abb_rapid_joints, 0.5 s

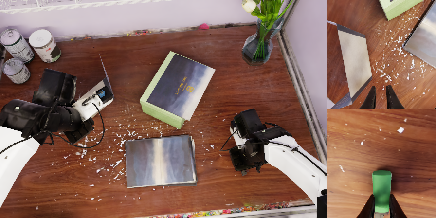R joints 17 87 45 -45 1 2, 232 -238 25, 6 0 -100, 25 -97 2, 23. L joints -15 78 75 -63 1 39, 298 216 204, 37 -14 -92, -78 -58 -22, 18. Camera 9 -6 874, 43 2 -90, 1 -100 -2
T_ROB_R: MoveAbsJ [16.8,86.6,45.1,-45.3,1.1,2.3], vmax, fine, tool0;
T_ROB_R: g_MoveTo 23.2;
T_ROB_L: MoveAbsJ [-15.3,77.8,74.7,-63.4,1.1,39.2], vmax, fine, tool0;
T_ROB_L: g_MoveTo 18.0;

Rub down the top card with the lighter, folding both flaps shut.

T_ROB_R: MoveAbsJ [17.0,85.7,44.9,-45.1,0.4,2.5], vmax, fine, tool0;
T_ROB_R: g_MoveTo 0.0;
T_ROB_L: MoveAbsJ [-4.3,92.3,90.6,-67.2,8.6,42.6], vmax, fine, tool0;
